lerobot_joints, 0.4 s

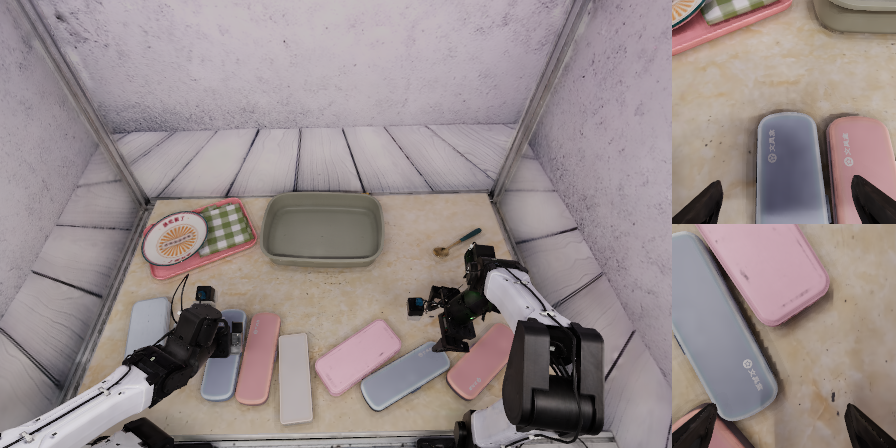R joints -7 87 53 -59 -25 -97, 246 -271 88, 3 41 -91, 100 -2 3, 90. L joints -30 57 22 -15 -20 -22, 257 223 88, 70 -1 -72, -3 -100 -1, 90. Camera -120 -50 890, 65 0 -76, -2 -100 -1
{"right_j1.pos": -7.4, "right_j2.pos": 86.6, "right_j3.pos": 53.4, "right_j4.pos": -59.2, "right_j5.pos": -24.5, "right_j6.pos": -97.4, "right_grip.pos": 100, "left_j1.pos": -29.9, "left_j2.pos": 57.3, "left_j3.pos": 21.6, "left_j4.pos": -14.9, "left_j5.pos": -19.9, "left_j6.pos": -22.1, "left_grip.pos": 100}

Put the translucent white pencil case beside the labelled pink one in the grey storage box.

{"right_j1.pos": -0.7, "right_j2.pos": 82.0, "right_j3.pos": 51.8, "right_j4.pos": -65.9, "right_j5.pos": -16.4, "right_j6.pos": -108.1, "right_grip.pos": 100, "left_j1.pos": -29.9, "left_j2.pos": 57.3, "left_j3.pos": 21.6, "left_j4.pos": -14.9, "left_j5.pos": -19.9, "left_j6.pos": -22.1, "left_grip.pos": 100}
